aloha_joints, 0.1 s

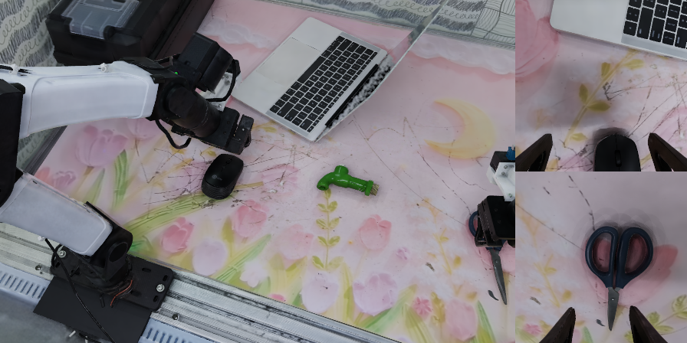R joints 6 83 50 -55 -1 -10, 233 -271 51, 1 3 -100, 29 -96 -3, 53. L joints -19 77 40 -27 -1 -11, 289 215 59, 42 -13 -90, -12 -99 9, 91. Camera -135 -19 699, 49 20 -85, 33 -94 -3
[-0.328, 1.340, 0.705, -0.472, -0.025, -0.198, 1.00, 0.103, 1.444, 0.867, -0.965, -0.021, -0.175, 0.58]

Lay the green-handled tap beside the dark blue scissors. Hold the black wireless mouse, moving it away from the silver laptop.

[-0.407, 1.427, 0.852, -0.799, -0.048, -0.306, 1.00, 0.214, 1.396, 0.870, -0.960, -0.073, -0.254, 0.60]
